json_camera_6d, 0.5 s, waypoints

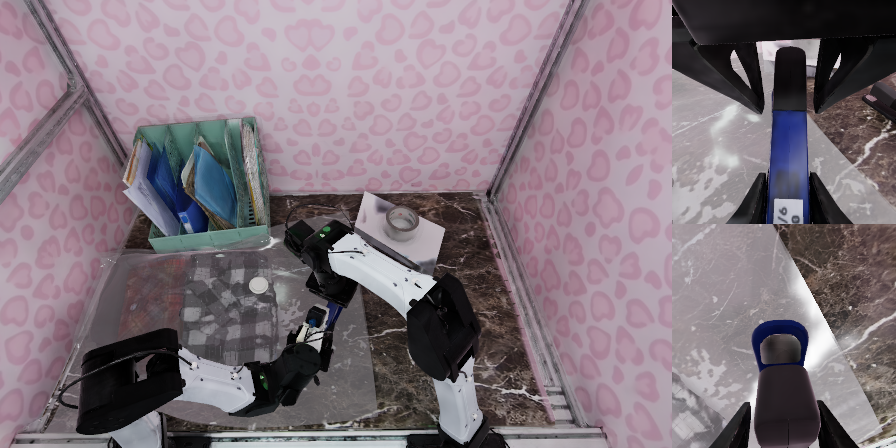R 1 169 859, 10 53 84, 89 33 -32, 46. L -26 234 849, 39 -45 81, 91 33 -25, 32. Camera 889, -1 -64 -77
{"right": {"position": [0.001, 0.169, 0.859], "rotation": [0.445, -0.782, 0.438, 0.890, 0.329, -0.316], "gripper": 0.046}, "left": {"position": [-0.026, 0.234, 0.849], "rotation": [0.151, -0.831, -0.535, 0.910, 0.328, -0.253], "gripper": 0.032}}

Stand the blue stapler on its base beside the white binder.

{"right": {"position": [0.003, 0.165, 0.856], "rotation": [0.445, -0.786, 0.429, 0.890, 0.336, -0.308], "gripper": 0.041}, "left": {"position": [-0.026, 0.234, 0.849], "rotation": [0.152, -0.832, -0.534, 0.910, 0.328, -0.253], "gripper": 0.000}}
